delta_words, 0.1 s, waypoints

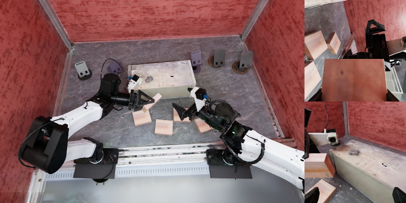R 121 640 346, -71 11 70, 70 1 71, 95. L -19 665 336, 98 20 -5, 19 -96 -20, 72. Camera 845, -1 89 46, 100 1 0

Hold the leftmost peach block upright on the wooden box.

R left 25 up 23 near 13 tipaway 2 ccw 2 tipleft 1 L right 15 up 27 away 19 tipnear 2 ccw 6 tipright 6 close 41
